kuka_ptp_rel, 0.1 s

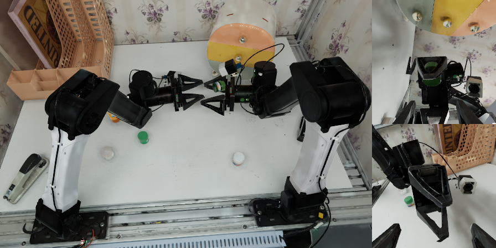R joints 5 113 43 49 -72 -6, 358 -103 120, 19 98 -11, 95 -21 -23, 87. L joints -32 133 64 70 51 -104, 373 -82 122, 13 -99 2, 22 4 97, 51. Camera -122 -8 718, 53 -3 -85, -7 -100 -1

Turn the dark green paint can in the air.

R: GRIP(88.2)
L: PTP_REL {A1 0.00, A2 0.01, A3 -0.10, A4 0.05, A5 -0.01, A6 -0.13}
L: GRIP(50.3)
